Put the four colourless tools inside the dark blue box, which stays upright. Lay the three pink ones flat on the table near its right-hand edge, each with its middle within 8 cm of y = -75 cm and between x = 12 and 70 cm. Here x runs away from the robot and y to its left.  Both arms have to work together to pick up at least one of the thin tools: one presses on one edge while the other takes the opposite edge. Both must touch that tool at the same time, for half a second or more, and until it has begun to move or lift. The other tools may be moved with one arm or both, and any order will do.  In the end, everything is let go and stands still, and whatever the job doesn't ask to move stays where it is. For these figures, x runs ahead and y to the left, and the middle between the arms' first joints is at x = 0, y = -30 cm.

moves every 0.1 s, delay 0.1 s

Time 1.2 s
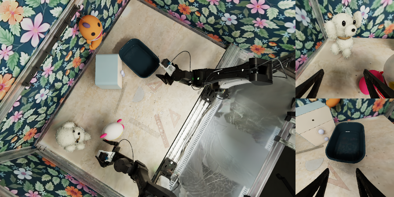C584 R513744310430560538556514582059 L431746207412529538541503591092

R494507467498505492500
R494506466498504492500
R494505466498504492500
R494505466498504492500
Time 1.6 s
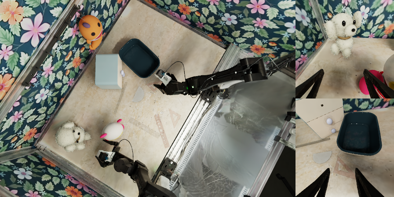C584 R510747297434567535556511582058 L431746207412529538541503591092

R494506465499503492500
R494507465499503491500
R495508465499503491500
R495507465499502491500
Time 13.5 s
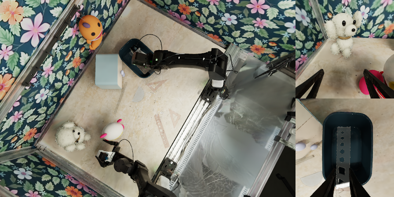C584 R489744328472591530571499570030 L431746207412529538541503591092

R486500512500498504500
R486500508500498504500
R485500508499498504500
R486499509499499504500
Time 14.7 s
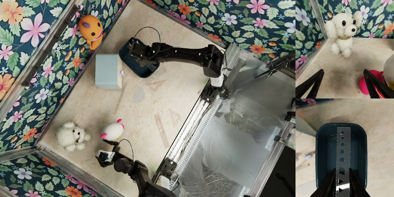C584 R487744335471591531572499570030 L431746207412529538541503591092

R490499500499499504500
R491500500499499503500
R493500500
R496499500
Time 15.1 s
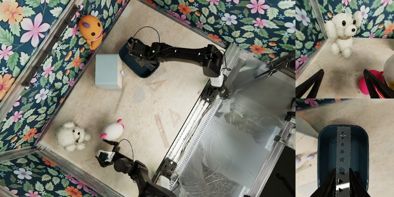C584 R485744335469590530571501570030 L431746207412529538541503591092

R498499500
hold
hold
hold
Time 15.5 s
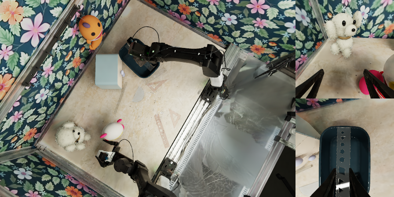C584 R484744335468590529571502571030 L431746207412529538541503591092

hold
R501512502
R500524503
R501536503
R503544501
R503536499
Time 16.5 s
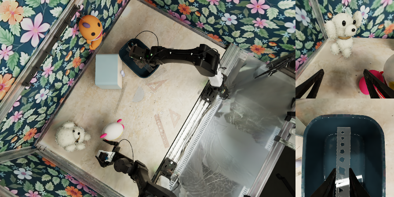C584 R484758336468590530571502570030 L431746207412529538541503591092

R504519498
R504517498
R504515498
R505516498
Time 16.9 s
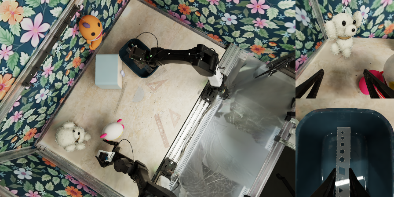C584 R483761337467590530571503570030 L431746207412529538541503591092

R506518498
R507516498
R506513498
R506510498
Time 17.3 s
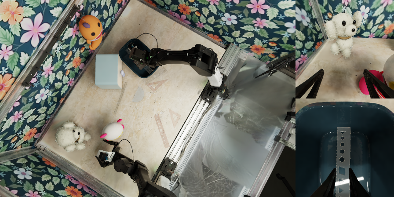C584 R483764337467590530571503570030 L431746207412529538541503591092

R506508498500500498514
R507509498500500498514
R507509498500500498510
R506507498
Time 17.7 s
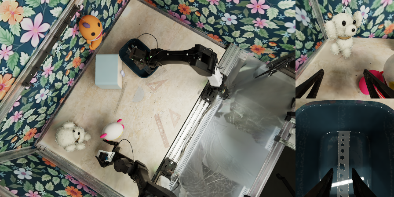C584 R484765336467590530571503570043 L431746207412529538541503591092

R503503499
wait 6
R501488500
R501475500
R500462500
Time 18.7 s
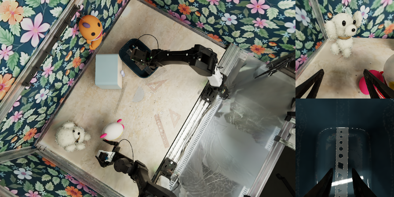C584 R485766336469591529571501570043 L431746207412529538541503591092

R498447501
R497438499
R499435495501500503500
R502446489500494501540
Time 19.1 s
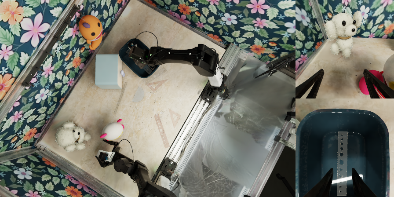C584 R484755337469590530571501570043 L431746207412529538541503591092

R503458485500488500540
R504470477499480498522
R502475472498475499500
R500476466498473500500
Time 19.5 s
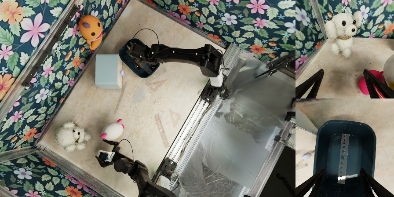C584 R485749333468591526561499579083 L431746207412529538541503591092

R499476462498472500500
R500479459497471500500
R501483458497470499500
R503484463497470499500
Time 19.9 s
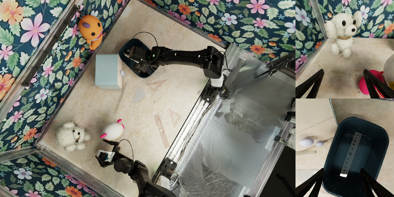C584 R484746324465592516539499592083 L431746207412529538541503591092

R503484466497470499500
R504484471497470499500
R503484475498470500500
R501485475498469500500
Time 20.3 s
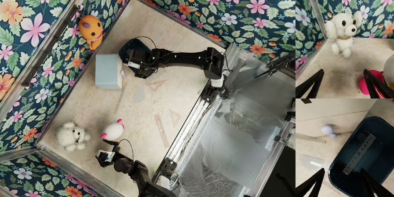C584 R485747317466594505512499599083 L431746207412529538541503591092

R499486474499469501500
R498490470499469501500
R499497466499469500500
R499504461498469499500
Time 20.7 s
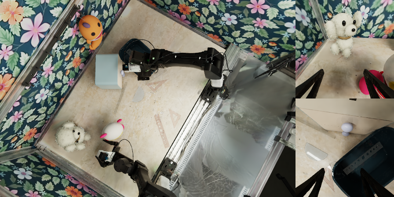C584 R485746311466594497485497599083 L431746207412529538541503591092

R499510459498469498500
R500513460498470497500
R501513461498471497500
R501509464498471498500
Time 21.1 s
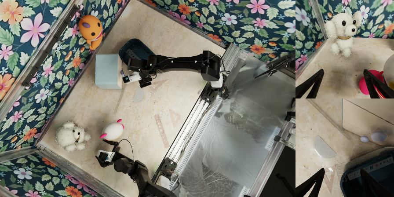C584 R485752301472595490457497590083 L431746207412529538541503591092

R500507467498471499500
R500506468498471499500
R500507468498470498500
R502503475497478498500
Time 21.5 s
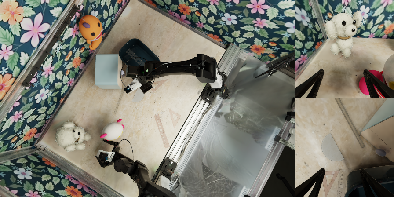C584 R484756293477596485435496576083 L431746207412529538541503591092

R503502476497480497500
R504501478497481497500
R503502477497482497500
R504501480496486497500
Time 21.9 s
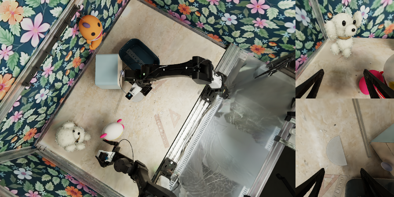C584 R483759289481597482422496562083 L431746207412529538541503591092

R506501481496488497500
R505499483496489497500
R504499482496489497500
R504500481496488497500
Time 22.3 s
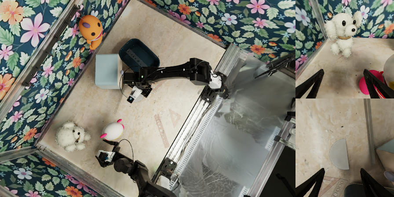C584 R484760286484597481416497554083 L431746207412529538541503591092

R505500482496488497500
R505500483496490497500
R505498486495493497500
R505496488495495497500
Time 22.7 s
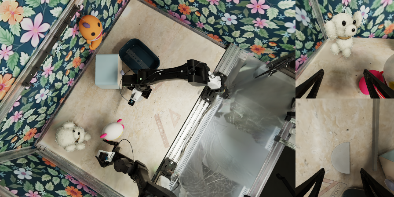C584 R484762284487597480412497546083 L431746207412529538541503591092

R505495489495497497500
R504495490495498498500
R504496490495498498500
R504496490495498497500
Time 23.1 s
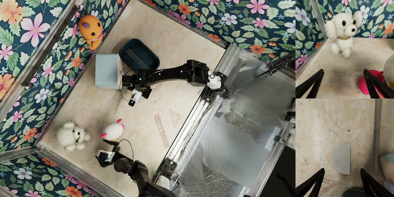C584 R484762284487597479411498545083 L431746207412529538541503591092

R504496491496499498500
R503497493497499498500
R503499496
R502499499
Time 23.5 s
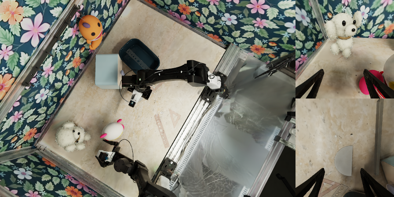C584 R485761281490596476410501544083 L431746207412529538541503591092

hold
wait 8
R499509503
R499517504501500501500
R500522504
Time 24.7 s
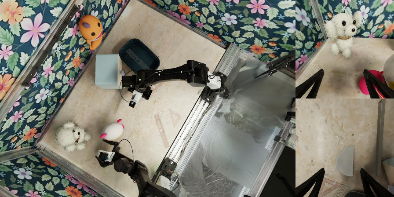C584 R484761281489596475410501544083 L431746207412529538541503591092

R502520503
R501518503
R500515503
R501515503
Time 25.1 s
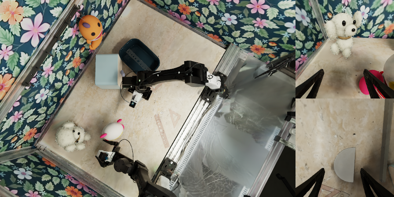C584 R484766281489596475410501543083 L431746207412529538541503591092

R503515503
R503514503
R503514503
R502511503
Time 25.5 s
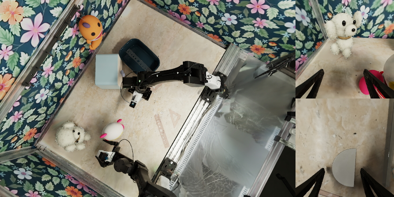C584 R484769281489596475410501543083 L431746207412529538541503591092

R503511503
R503510503
R504509503
R504508503
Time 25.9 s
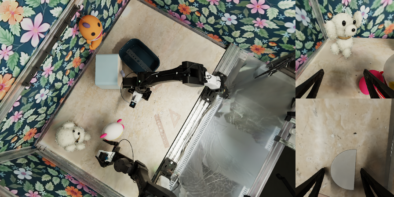C584 R484770281488596475410500543083 L431746207412529538541503591092

R504508503
R504508503
R504508503501501499495
R504508503501501499495
R504508503502501499492
R504508503502501498492
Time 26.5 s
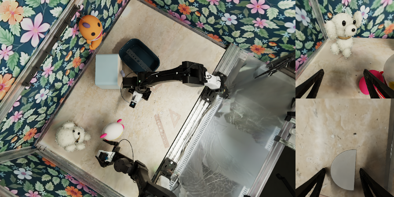C584 R484770281488596474410500543077 L431746207412529538541503591092

R504508504502501498492
R504508504503501498492
R504508504503501498492
R504508504502501498492
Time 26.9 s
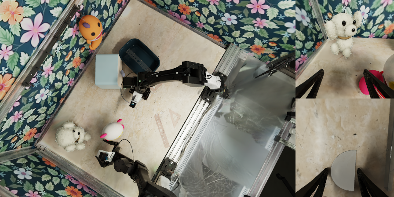C584 R484770280488596474410500543065 L431746207412529538541503591092

R504507504502500498492
R504507504502500498492
R504507504502500498492
R504507504502501498492
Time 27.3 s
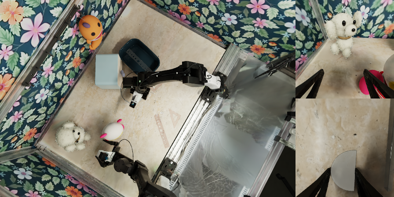C584 R484770280488596474410500543056 L431746207412529538541503591092

R504507504502501498492
R504507504502501498495
R504507504502500498506
R502493502
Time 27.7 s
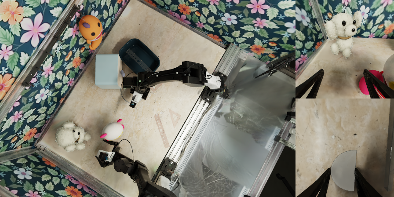C584 R484770280488596474410500543055 L431746207412529538541503591092

R499478501
R499478501
R498480500
R499484498
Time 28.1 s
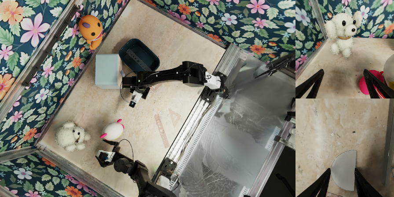C584 R484768282489597477410500543055 L431746207412529538541503591092

R499486497
R497485496
R496485496
R496486497
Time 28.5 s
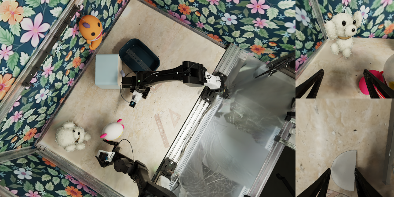C584 R485768282491597478410502543055 L431746207412529538541503591092

R497489497
R499481498499501501500
R498469499
R497461502499510502500
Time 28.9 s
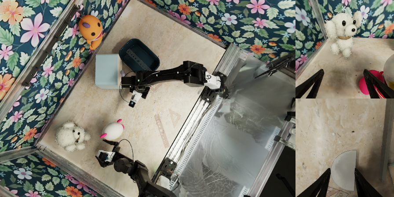C584 R484765282491597478410502544055 L431746207412529538541503591092

R499458505499518503500
R501457508499524502500
R501457511499527502500
R501458515500529502500
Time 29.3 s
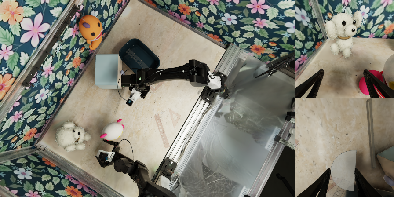C584 R484754282486597478419502558055 L431746207412529538541503591092

R500457519501530502500
R498457522501531503500
R497459523501531503500
R499468522501531503500
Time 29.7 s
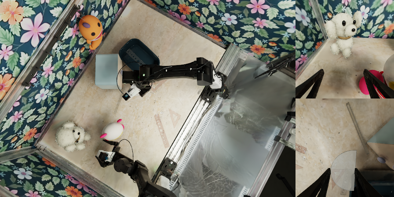C584 R484744287481597482438502578055 L431746207412529538541503591092

R499476521501531502500
R500484522502531502500
R500489523502531502500
R499492530502532503500
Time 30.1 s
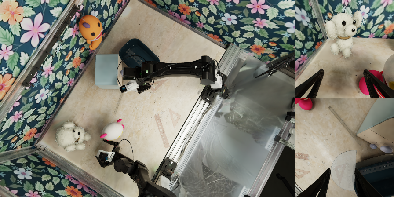C584 R484740292478597489462502592055 L431746207412529538541503591092

R499495535502532504500
R497496543503532505500
R496496547503531505500
R495495547503530506500
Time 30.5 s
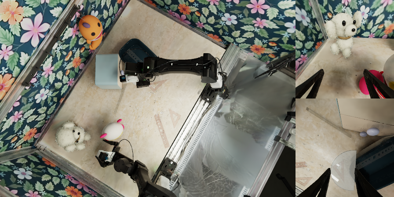C584 R485742302478597496491502600055 L431746207412529538541503591092

R495496545503529506500
R496497541503529505500
R496497539504529505500
R496499539504530504500
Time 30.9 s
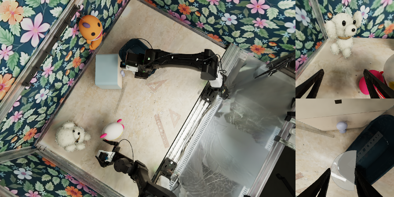C584 R486742314477597503519501598055 L431746207412529538541503591092

R495500539504530504500
R495502541504530504500
R494504541503531503500
R495509539503531503500
